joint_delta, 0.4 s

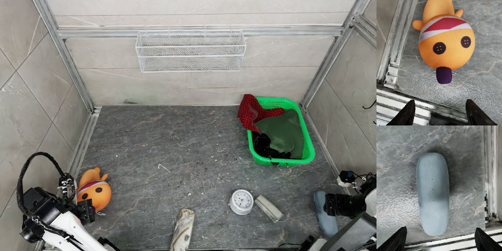R joints -50 66 41 -54 -5 -40, 143 -458 94, 19 -9 -98, -19 -98 5, 86. L joints 56 43 40 -68 15 37, 125 409 145, 39 12 -91, 29 -96 0, 63. Camera -118 61 860, 65 0 -76, -1 -100 -1

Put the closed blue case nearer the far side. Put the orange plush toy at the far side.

R466467476496439456501 L497500500500500499501
